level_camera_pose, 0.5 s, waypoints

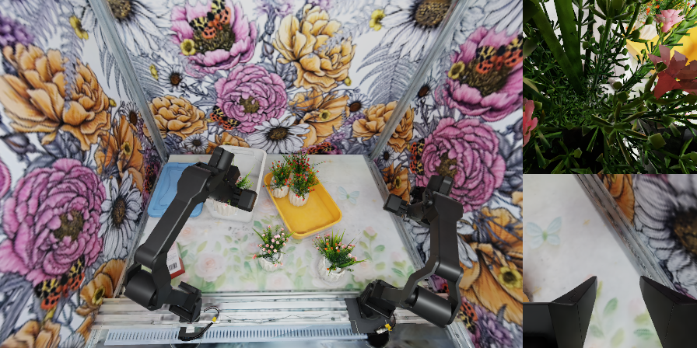R 546 692 411, 26 87 43, 86 -1 -50, 43. L -72 617 422, 30 88 37, 90 -14 -41, 10. Camera 882, 2 76 65, 100 -2 0
R636673353526587543586499450043 L482654355530588537590486459010

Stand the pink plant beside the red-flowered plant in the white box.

L477660390520587545598486484000
